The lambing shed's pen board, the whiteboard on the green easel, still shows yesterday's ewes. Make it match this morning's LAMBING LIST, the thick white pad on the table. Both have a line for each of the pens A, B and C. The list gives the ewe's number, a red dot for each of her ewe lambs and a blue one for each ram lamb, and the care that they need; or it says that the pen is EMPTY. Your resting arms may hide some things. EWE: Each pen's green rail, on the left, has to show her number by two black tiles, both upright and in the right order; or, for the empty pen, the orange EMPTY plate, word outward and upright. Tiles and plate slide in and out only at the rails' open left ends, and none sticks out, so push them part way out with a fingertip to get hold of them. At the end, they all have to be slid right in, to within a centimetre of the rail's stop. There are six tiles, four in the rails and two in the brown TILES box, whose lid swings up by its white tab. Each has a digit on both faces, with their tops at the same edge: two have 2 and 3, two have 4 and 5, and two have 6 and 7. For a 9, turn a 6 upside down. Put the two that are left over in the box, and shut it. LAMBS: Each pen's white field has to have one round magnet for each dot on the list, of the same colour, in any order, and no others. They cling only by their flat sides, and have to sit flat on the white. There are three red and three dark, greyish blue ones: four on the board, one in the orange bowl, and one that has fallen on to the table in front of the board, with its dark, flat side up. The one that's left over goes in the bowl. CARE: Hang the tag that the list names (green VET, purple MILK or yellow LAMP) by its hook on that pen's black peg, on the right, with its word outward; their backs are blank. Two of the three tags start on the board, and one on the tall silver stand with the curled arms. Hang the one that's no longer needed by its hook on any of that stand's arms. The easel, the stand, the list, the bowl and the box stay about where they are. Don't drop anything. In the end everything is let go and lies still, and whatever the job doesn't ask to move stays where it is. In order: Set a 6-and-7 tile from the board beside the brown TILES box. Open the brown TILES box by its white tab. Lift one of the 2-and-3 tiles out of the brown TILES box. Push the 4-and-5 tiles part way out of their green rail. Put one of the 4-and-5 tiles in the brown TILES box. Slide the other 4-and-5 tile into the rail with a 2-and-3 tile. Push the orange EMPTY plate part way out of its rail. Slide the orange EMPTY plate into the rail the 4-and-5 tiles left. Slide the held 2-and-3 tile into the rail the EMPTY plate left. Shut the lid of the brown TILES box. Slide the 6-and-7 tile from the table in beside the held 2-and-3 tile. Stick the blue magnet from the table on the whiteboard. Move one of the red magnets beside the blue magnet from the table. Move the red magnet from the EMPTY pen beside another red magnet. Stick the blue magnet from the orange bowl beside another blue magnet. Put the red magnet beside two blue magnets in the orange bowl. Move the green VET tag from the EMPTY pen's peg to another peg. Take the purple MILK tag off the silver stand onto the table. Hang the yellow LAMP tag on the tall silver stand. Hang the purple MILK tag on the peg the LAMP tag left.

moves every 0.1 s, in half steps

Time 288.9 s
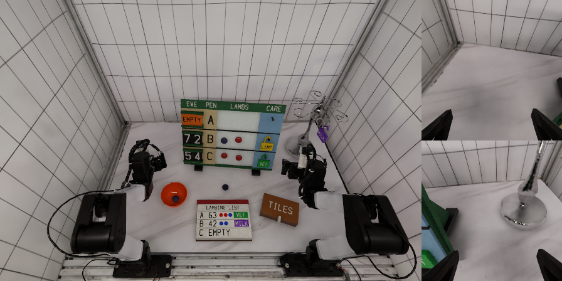C550 R592694387503541591600503495094 L430688392485541590598493520094

L520494497502510512487
L540488495501520524487
L573476490504538544471
L595460487506550562478
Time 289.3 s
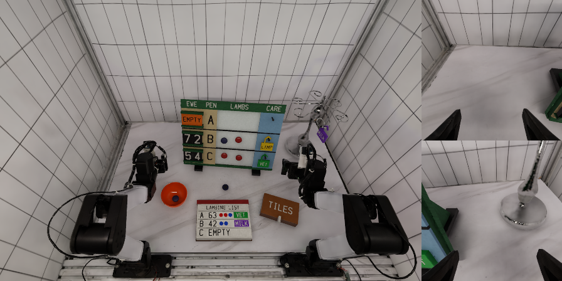C550 R592694387503541591600503495094 L438688391491541591600504508066

L605450486512556573467
L605450486513556579479
L600460482513554583470
L599464482514552585481
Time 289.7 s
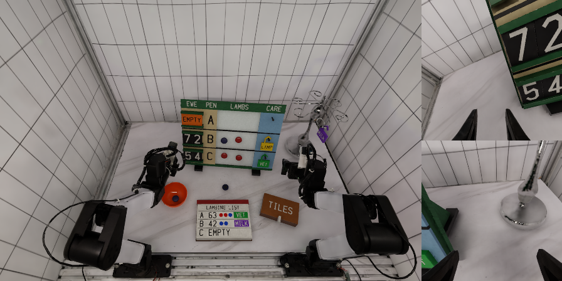C550 R592694387503541591600503495094 L454682389506535594592533481032

L597462483516550587476
L595458485520548586486
L595448489526548585493
L596440493530548585500
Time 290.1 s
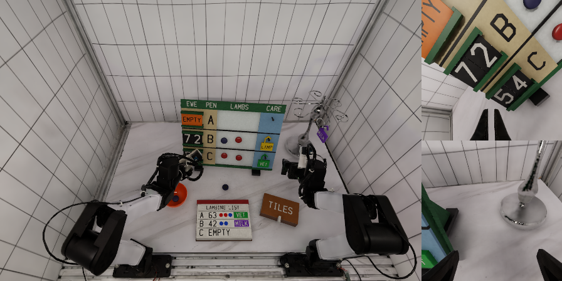C550 R592694387503541591600503495094 L472680385521535592563567460005

L596440495532546584500
L596444497534544584500
L588458512531540578500
L581476529528534575500
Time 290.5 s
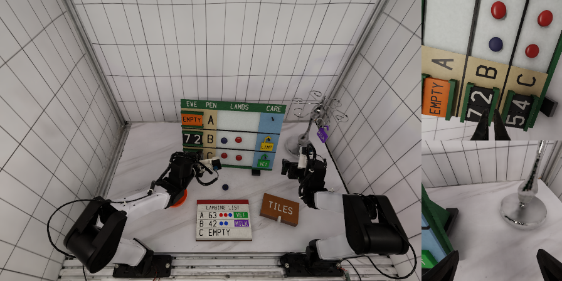C550 R592694387503541591600503495094 L490672384534531589517591462005

L548494544522522554500
L527500549515512532500
L509494535510506515500
L508480525511502505500
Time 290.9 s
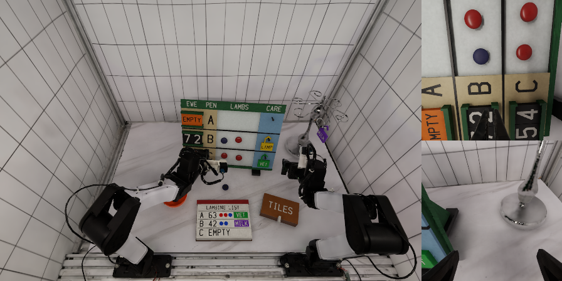C550 R592694387503541591600503495094 L495676388534535587496593464005

L504468518512502498500
L504466518512500496500
L504468518510500497500
L504468516509500495500
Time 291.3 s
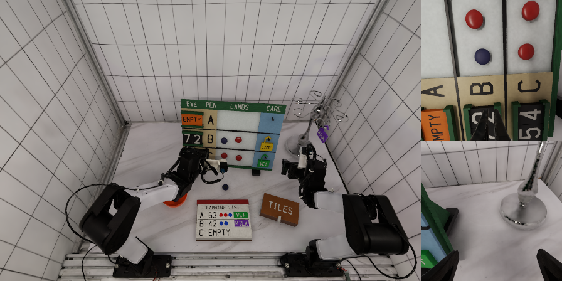C550 R592694387503541591600503495094 L495675389535533588495594466005

L504474514507500495500
L501486508
L501498504
hold
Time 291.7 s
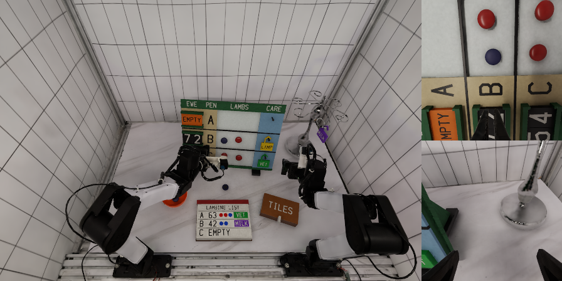C550 R592694387503541591600503495094 L495672390535530589497595469005

hold
hold
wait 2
L499504520
L498508543500498500500
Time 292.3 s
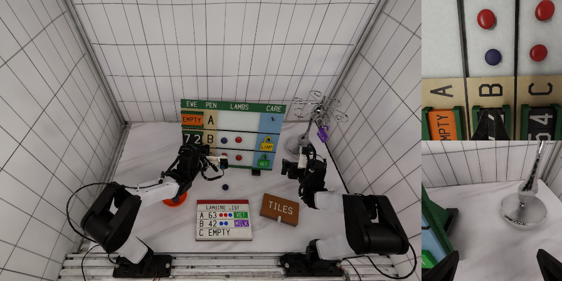C550 R592694387503541591600503495094 L495672392535530589497595469005

L496512561500496500500
L499514563502496498500
L501512550
L504508542
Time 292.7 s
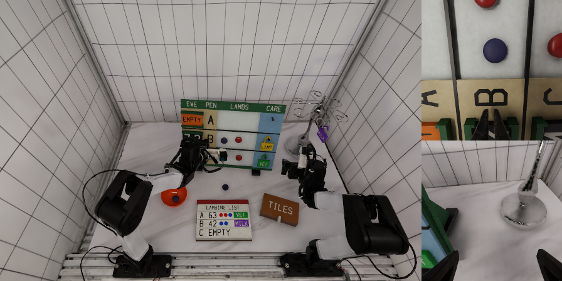C550 R592694387503541591600503495094 L495676402533531589498595468005

L505502524
L505496509
L504498499
hold
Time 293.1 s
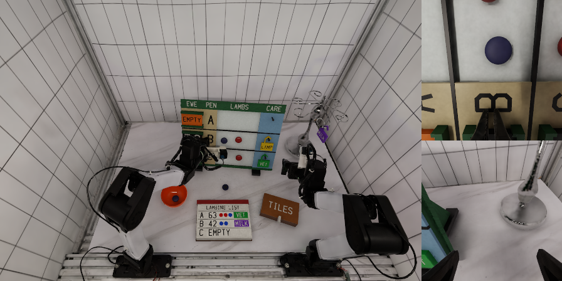C550 R592694387503541591600503495094 L495676404533530590499595469005

hold
hold
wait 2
L488502500
L476502499
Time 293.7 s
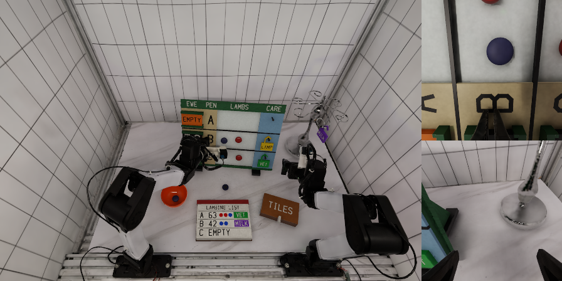C550 R592694387503541591600503495094 L495675404534529590499595470005

L460504502
L449504499
L451504495
L447502495
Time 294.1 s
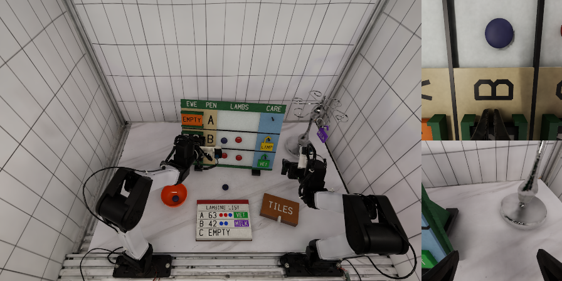C550 R592694387503541591600503495094 L491676405536529589499595469005

L457492470
L466484442
L422484446498496502540
L378488466498498502540
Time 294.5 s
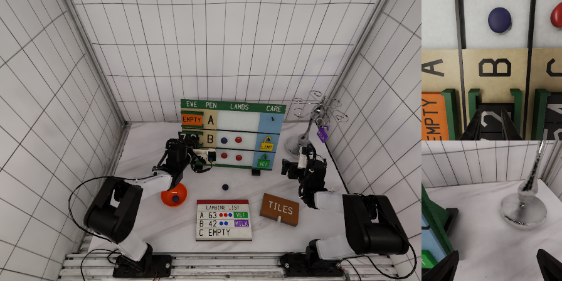C550 R592694387503541591600503495094 L481672400534527590500596471033

L354506494496498503540
L363526501493502505540
L438534505490510503540
L493534511492514501521
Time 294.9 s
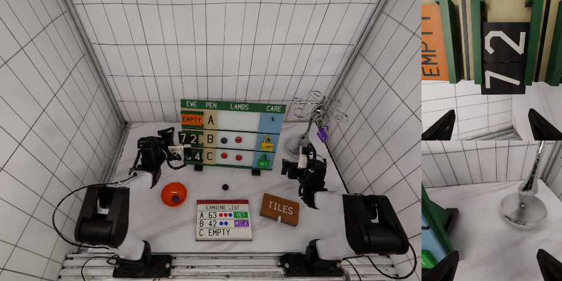C550 R592694387503541591600503495094 L458672403529527592500596472089

L521532507492512501505
L523520505494510501500
L516498502
L514492500
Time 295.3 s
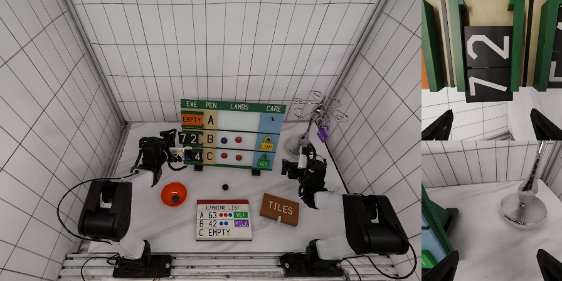C550 R592694387503541591600503495094 L460676404531530590499595469091

L512494500
L510498499
L510498499
L506500499
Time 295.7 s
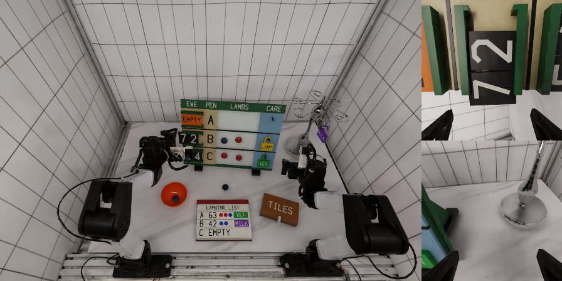C550 R592694387503541591600503495094 L461675404533529590499595470091

L510508513
L514514528
L512516527
L504514516
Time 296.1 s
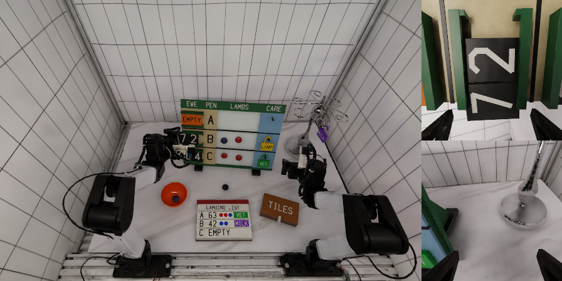C550 R592694387503541591600503495094 L463676407535530589498595469091

L495506505
L492500503
L492500503
L492500503
L492500503
L494500503
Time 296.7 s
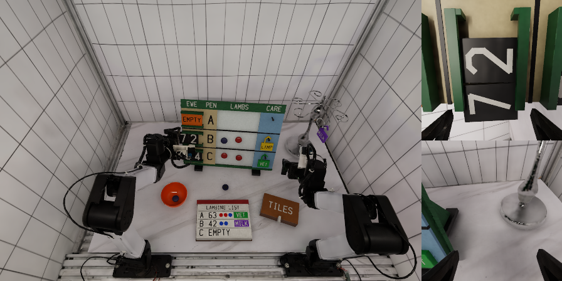C550 R592694387503541591600503495094 L463677407534530589498595469091

L494500503
L496500503
hold
hold
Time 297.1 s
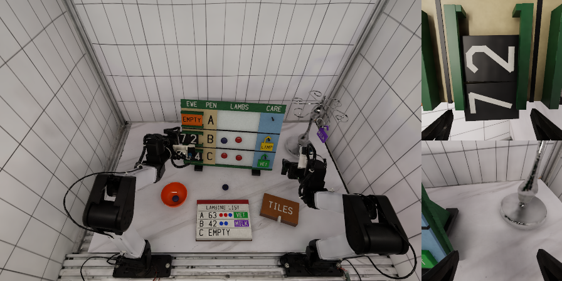C550 R592694387503541591600503495094 L463677408533530589498595469091

hold
L500500500500500498460
L500500500500500498460
L500500498500500498477
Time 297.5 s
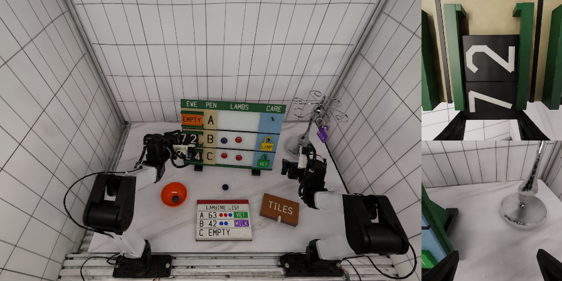C550 R592694387503541591600503495094 L463677408533530590498595469059

L502500498500500500493
L502500498500500500493
L502500498500500500493
L472500502
L446502503
L417500497
L398502490496502503490
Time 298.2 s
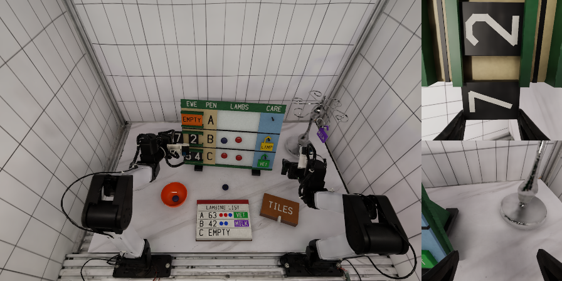C550 R592694387503541591600503495094 L457677408532530590500595469059

L443508439478504501490
L501514389457510498490
L577520356443514496490
L618536346435516495490
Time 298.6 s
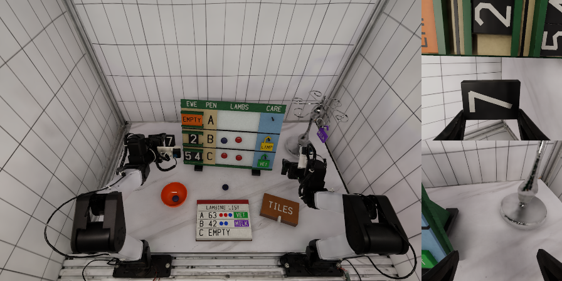C550 R592694387503541591600503495094 L452672397533539586501591458059

L637570352425512496490
L629594353417504501490
L618588359418498507490
L613564365427496510490
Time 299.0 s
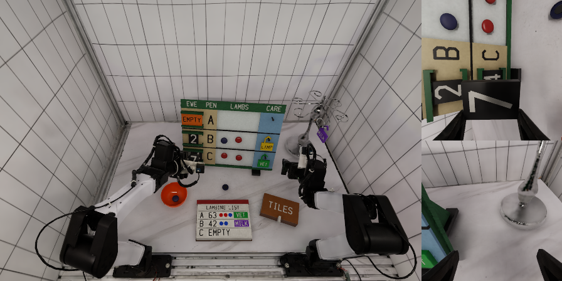C550 R592694387503541591600503495094 L475681379541563567496574433059

L608542374437494511490
L604542377439492512490
L602552375439490514490
L602552375440490516490
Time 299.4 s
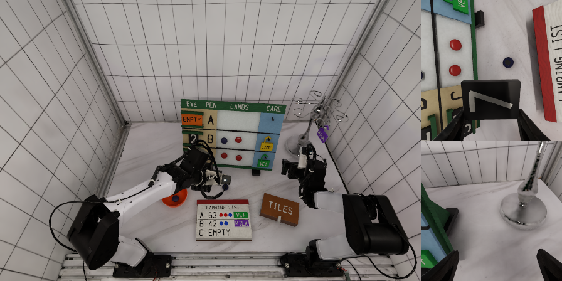C550 R592694387503541591600503495094 L501685358541581543490551414059

L602546375444490518490
L602540379448488517490
L600540379452488517490
L600542379454486518490
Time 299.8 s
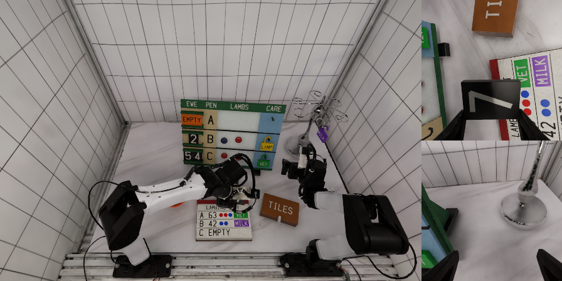C550 R592694387503541591600503495094 L524691340537590523487529405059

L601546381456486518490
L603548381458486518490
L598558390460486518490
L595568398462484517490
